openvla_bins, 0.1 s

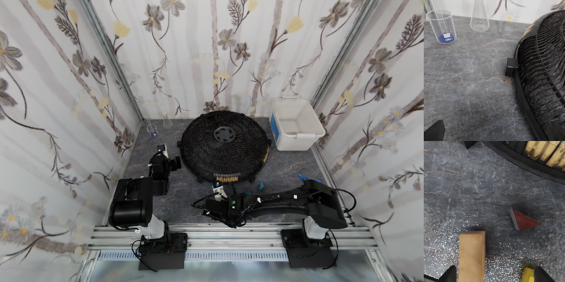R 36 293 787, -17 19 97, 95 -24 21, 68. L -232 88 932, -4 -44 90, 99 -12 -2, 94. Camera 870, -2 -62 -78

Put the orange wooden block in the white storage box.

126 128 128 129 128 127 184 128 128 128 128 128 128 255
